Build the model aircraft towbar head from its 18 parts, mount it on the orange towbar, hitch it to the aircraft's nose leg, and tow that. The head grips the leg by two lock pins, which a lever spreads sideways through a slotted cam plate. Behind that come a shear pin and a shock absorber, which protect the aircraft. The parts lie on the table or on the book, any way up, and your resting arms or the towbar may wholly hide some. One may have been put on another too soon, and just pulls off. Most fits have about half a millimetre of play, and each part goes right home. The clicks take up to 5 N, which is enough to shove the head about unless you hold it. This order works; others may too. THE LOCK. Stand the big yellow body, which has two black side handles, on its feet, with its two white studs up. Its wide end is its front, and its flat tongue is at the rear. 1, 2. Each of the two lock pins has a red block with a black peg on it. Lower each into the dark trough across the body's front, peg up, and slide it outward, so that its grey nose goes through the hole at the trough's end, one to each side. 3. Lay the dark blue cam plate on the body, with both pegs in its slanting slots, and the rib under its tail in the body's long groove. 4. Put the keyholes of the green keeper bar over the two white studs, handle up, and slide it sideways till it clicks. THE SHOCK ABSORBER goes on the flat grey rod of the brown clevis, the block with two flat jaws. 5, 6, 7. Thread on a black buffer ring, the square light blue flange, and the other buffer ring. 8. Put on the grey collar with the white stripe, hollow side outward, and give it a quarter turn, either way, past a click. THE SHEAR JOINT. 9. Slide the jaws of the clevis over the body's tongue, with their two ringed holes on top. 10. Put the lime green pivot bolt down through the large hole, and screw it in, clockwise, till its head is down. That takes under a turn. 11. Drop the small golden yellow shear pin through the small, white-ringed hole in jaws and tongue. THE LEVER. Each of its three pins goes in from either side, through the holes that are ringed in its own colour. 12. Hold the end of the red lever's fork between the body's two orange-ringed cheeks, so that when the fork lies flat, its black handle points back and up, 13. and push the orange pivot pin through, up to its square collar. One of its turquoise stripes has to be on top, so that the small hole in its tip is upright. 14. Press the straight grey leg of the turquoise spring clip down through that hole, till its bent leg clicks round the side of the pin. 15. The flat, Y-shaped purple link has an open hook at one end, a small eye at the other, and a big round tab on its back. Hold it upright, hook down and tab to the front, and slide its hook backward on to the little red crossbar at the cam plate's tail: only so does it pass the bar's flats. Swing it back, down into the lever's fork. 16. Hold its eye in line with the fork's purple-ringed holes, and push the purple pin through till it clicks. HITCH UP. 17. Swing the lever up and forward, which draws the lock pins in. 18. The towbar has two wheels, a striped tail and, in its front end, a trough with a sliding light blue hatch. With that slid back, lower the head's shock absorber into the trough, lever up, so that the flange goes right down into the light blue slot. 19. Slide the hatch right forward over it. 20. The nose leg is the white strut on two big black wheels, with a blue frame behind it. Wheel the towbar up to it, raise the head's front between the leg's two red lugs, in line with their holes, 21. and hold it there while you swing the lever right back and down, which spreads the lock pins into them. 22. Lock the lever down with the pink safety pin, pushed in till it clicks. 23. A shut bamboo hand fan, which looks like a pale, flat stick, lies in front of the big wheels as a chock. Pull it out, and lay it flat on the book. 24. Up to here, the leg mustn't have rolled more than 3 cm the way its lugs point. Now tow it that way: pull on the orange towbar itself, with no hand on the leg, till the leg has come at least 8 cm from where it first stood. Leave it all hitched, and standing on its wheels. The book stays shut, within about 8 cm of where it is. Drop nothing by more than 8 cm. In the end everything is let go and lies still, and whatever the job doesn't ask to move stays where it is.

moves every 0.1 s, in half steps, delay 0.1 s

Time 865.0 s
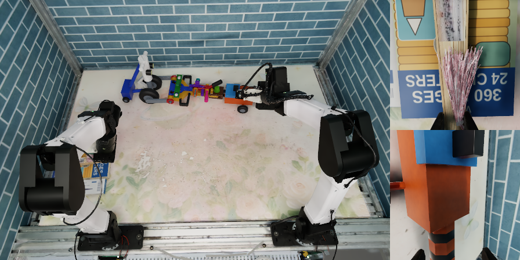C559 R559682403497570571504429570055 L413694339466594497492500600020

L499516508
L499518506
L499516506
L499514506
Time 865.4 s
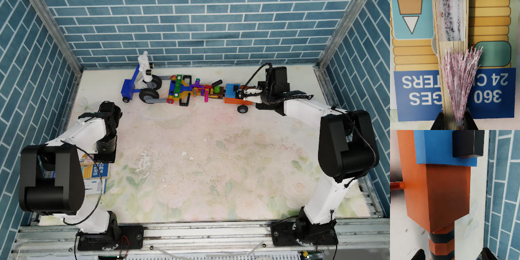C559 R559682403497570571504429570055 L413695339466594498492499600020

L499510506
L499510504
L499512504
L499510504
L499510504
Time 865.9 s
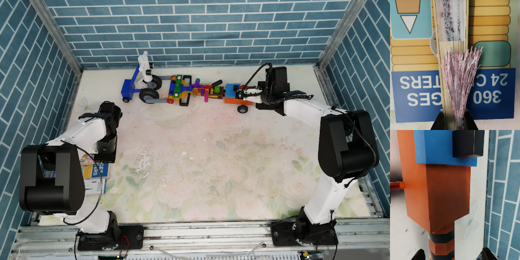C559 R559682403497570571504429570055 L413696339466594498492499600020

L500506502
L502504502
L502504502
L502504502
L502504502
hold
L502504502500500498523
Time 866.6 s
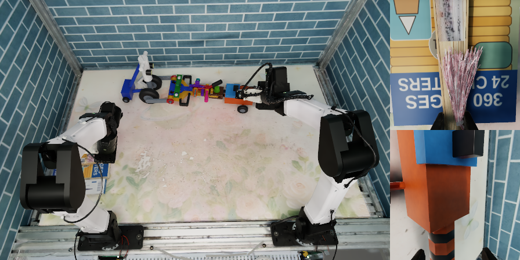C559 R559682403497570571504429570055 L413696339465594498492499600022

L502502502500500498523
L502502502500500498518
L503502494
L503502492
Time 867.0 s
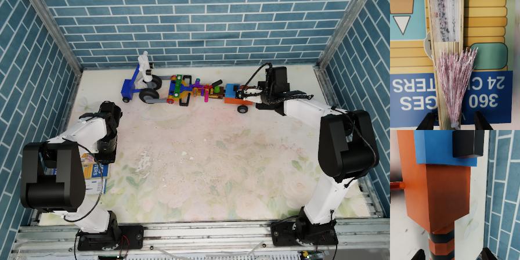C559 R559682403497570571504429570055 L412697340465594499492498600042

L503502492
L509476493
L513452494498502500500
L526432504507512495500
L533418521521522493500
L543412526532530488500
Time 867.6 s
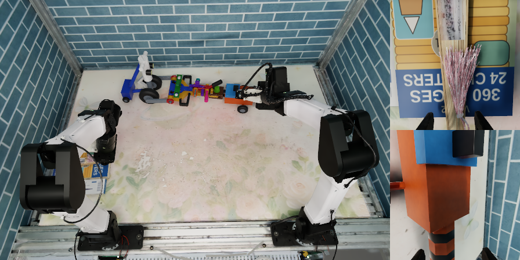C559 R559682403497570571504429570055 L414692340468595500495498600042

L548414531536536487500
L550420533536540487500
L552424534538544489500
L552426534540544489500
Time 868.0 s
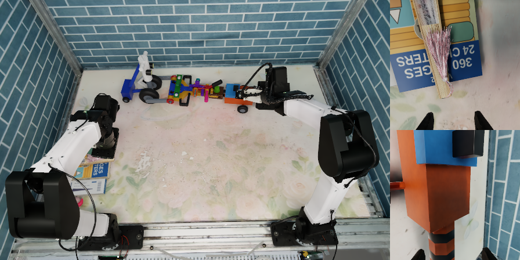C559 R559682403497570571504429570055 L422679343478595522513480597042

L552424530542546492500
R499512504 L553424526544546492500
R501524510500504500500 L553422524543546494500
R502534514 L554420522545544494500
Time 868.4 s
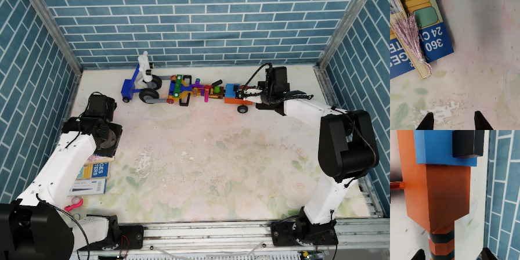C559 R559682403497570571504429570055 L428671344487591539529465589042

R501544518500506498500 L554416522547544496500
R503546519498506500500 L552416517547544496500
R505536519 L550416515547542498500
R504522517 L538430513538534499500
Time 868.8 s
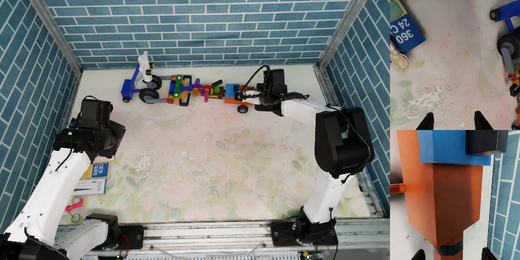C559 R560688405498571570504430571055 L435661345500582558545448573042

R501516518 L535436511536530499500
R500516516 L531440510534526501500
R498520514 L531440508534524501500
R500520512 L529440510532522500500
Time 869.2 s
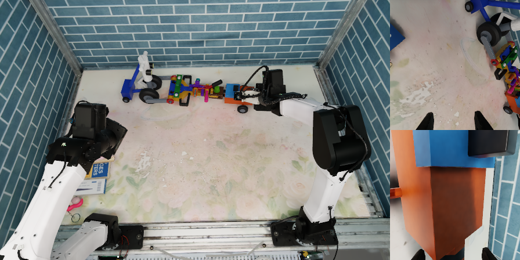C559 R559688406498571571505429571055 L438656344507576565553442562042

R499518510 L523448511528516500500
R501518510 L521454511526514500500
R499518510 L521454509526514500500
R500520512 L521452509526514500500
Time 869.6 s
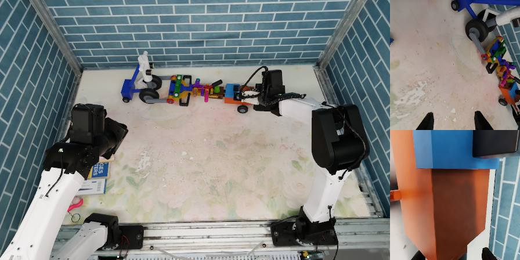C559 R559689406498570571505429570055 L440654344510573568556440557042

R500522512 L519448509527514498500
R500522512 L519448509527512498500
R499518510 L517454508524510499500
R499514508 L513458510522508499500
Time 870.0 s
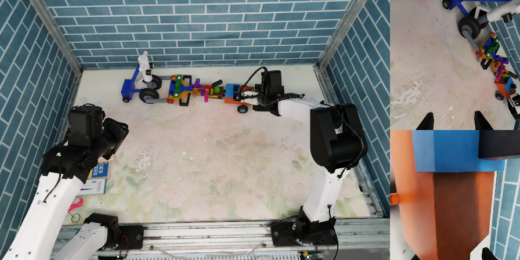C559 R559691407498571571505429571055 L441651343513570571559437551042

R501512508 L510464512520506499500
R501512506 L510466512518504499500
R499512506 L510466512518504499500
R499512504 L509464511518504499500
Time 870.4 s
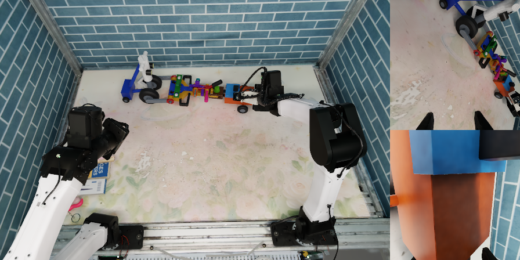C559 R559692408498571571505429571055 L442650344514568572559436549042

R501508504 L507468511516502498500
L505478507510502499500
L503488505
L502494502
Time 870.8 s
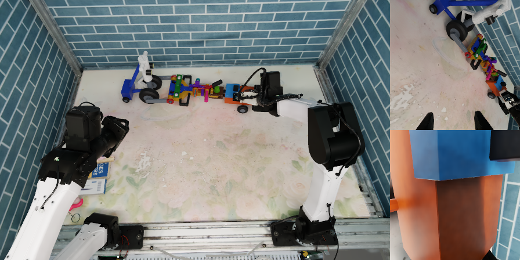C559 R559692408498570571506429570055 L442647345516564575559433544042

hold
hold
hold
R500500498500500500463
R500500498500500500463
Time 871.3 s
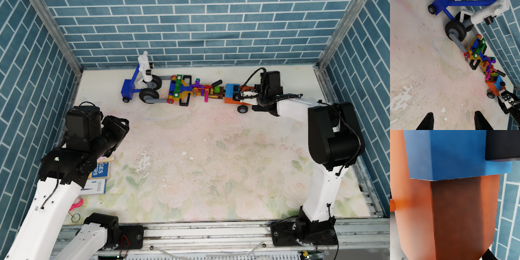C559 R559692408498570571506429570039 L443647345516564575560433544042

R500500498500500500480
R500500498500500500487
R500502498500500500487
R500500498500500500487
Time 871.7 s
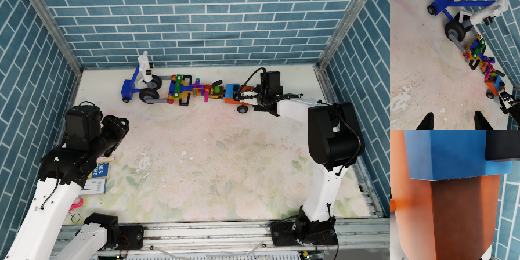C559 R559692408498570571506429570032 L443646345516563576559433544042

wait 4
R502502498
R504500499
R510500499
R516500498
R525500497
R535502497
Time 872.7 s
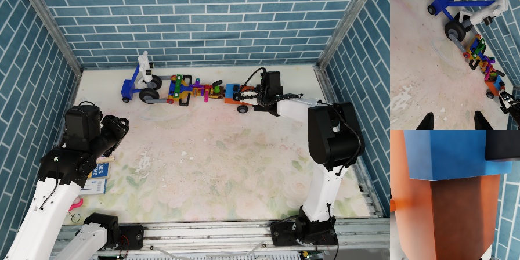C559 R559692408498570571506429570032 L443646345516564576560433544042

R545500494
R553500493
R564500491499504496490
R570498492499504494490
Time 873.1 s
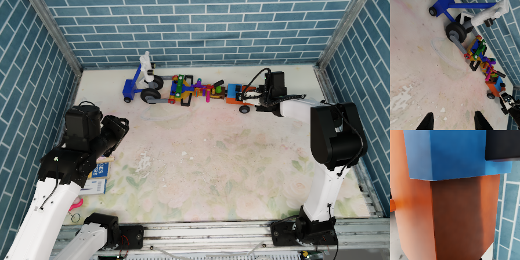C559 R562692408495570571506429570032 L443646345516564576560433544042

R572498492499504494490
R574498492499504494490
R574498492499504494490
R572500492499506494490
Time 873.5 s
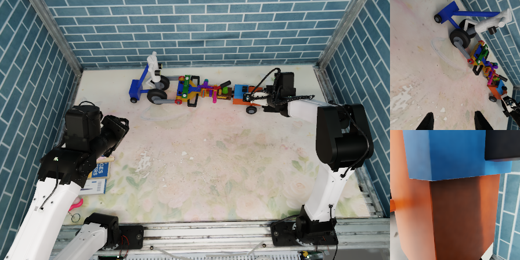C559 R571692407495570571505429570032 L443646345516564576560433544042

R568500493499506496490
R564500493499506496490
R553500495499506496490
R549500495499506496490
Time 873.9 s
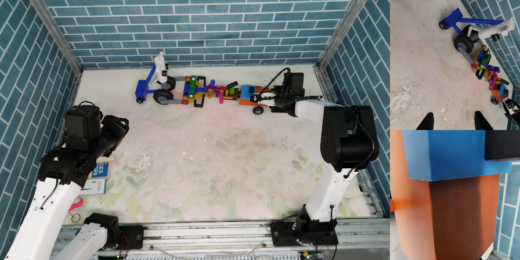C559 R576692407494570571505429571032 L443646345516564576560433544042

R547500495499508496490
R545500494501508496490
R547500495499508496490
R549500495499508496490
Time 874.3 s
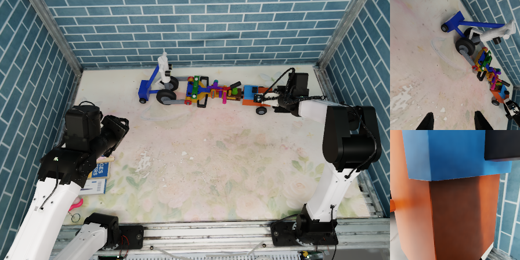C559 R579692406494570571504429570032 L443646345516564576560433544042

R543498494499508496490
R539500495499508496490
R535500495499508496490
R533500497499508496490
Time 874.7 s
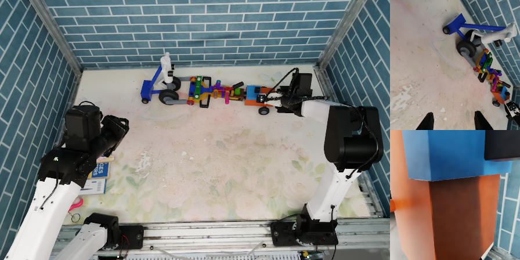C559 R580692406494570571504429570032 L443646345516564576560433544042

R529500496499508496490
R529500496499508496490
R529500496499508496490
R529500496499508496490
R529500496501508496490
R529500496501508496490
R527500496501508496490
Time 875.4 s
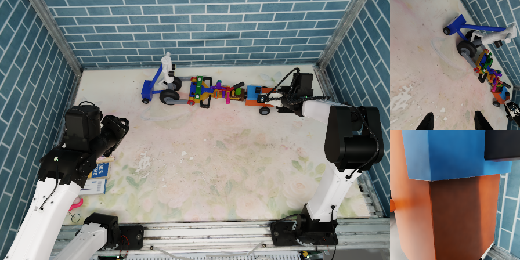C559 R581692406494570571504429570032 L443646345516564576560433544042

R523498497499508496490
R519500497499508496490
R518500499499508496490
R518500499499508496490
R518500499499508496531
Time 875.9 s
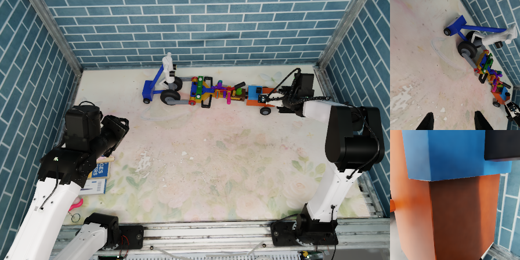C559 R582692406495570571505429570036 L443646345516564576560433544042

R518500499499508496531
R514500498498506498522
R494498499
R482498499499494504500
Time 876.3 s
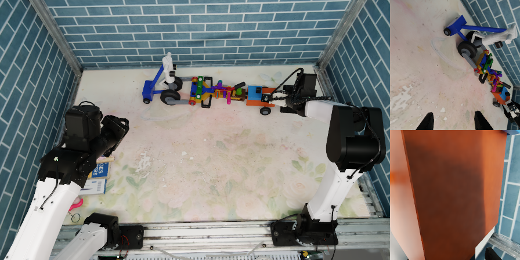C559 R587692406502570571507429570061 L443646345516564576560433544042

R480498499499492504500
R484498500499494504500
R486498498499494504500
R490484484499492504500
R494468473501488506500
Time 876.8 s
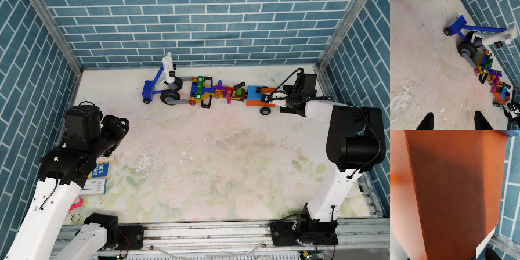C559 R586692405500571570507430571061 L443646345516564576560433544042

R482446453501488504500
R470432441501488504500
R444428438497490504500
R422436441495490507500
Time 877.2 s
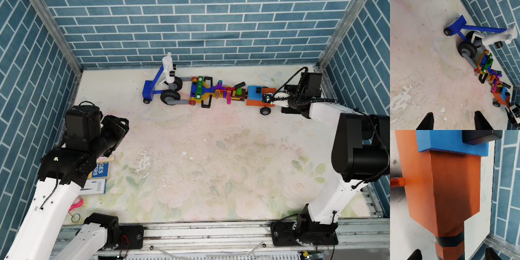C559 R581680398495569573505428569061 L443646345516564576560433544042

R407454443491490509500
R415470442487492508500
R433480444487496506500
R443480444487498506500
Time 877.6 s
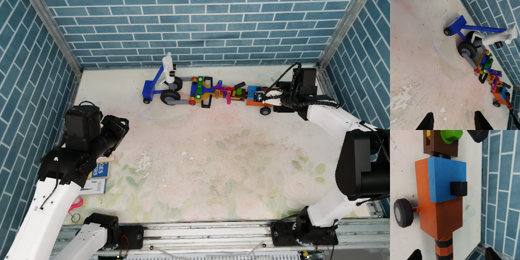C559 R568673392486570570504429571061 L443646345516564576560433544042

R443474444489500505500
R445470446491500505500
R448468442491500505500
R450468440491500505500
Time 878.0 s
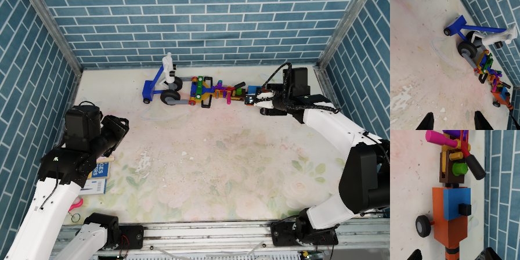C559 R555666383480572567503432574061 L443646345516564576560433544042

R454466441492500503500
R458466442494500503500
R465468449494502503500
R474470456495502503500
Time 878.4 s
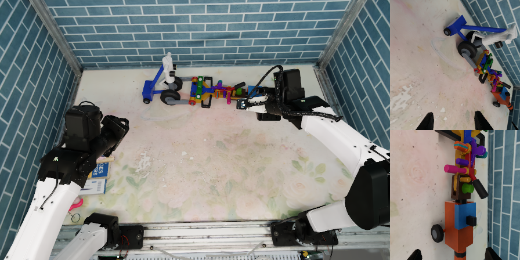C559 R548662375476573564503435576061 L443646345516564576560433544042

R481474465
R486476472
R489478478500502500500
R492478483
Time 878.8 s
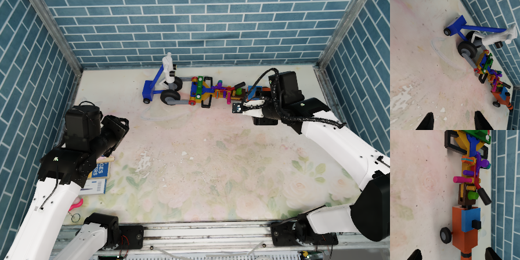C559 R544660369475575561503437578061 L443646345516564576560433544042

R496478485
R496476487
R496476487502502500500
R495476489
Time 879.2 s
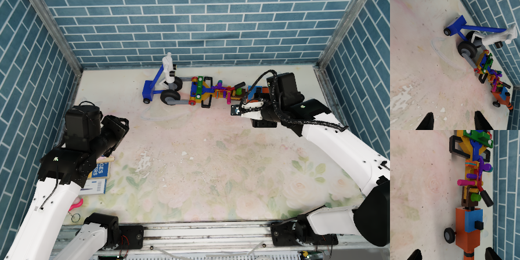C559 R543659367474575561503438578061 L443646345516564576560433544042

R495478491
R497482495
R500484498
R504484503
